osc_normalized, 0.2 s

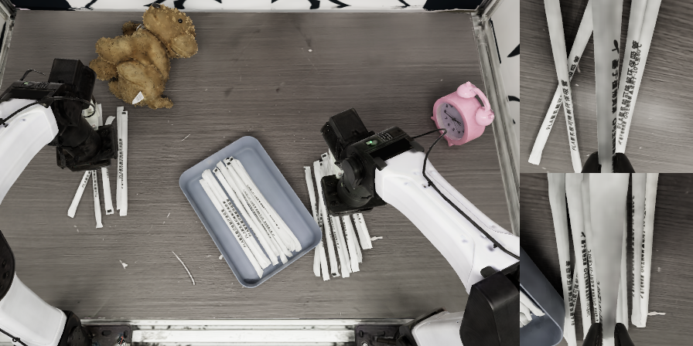R 248 -189 80, -2 0 -100, 16 -99 0, 7. L 335 279 67, -1 0 -100, 21 -98 0, 7. Camera 52 -29 843, 32 0 -95, 0 -100 0

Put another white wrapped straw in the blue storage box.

[-0.003, 0.001, 0.003, 0.006, 0.002, 0.000, 0.89, 0.003, 0.002, 0.000, 0.000, 0.000, 0.000, 0.86]
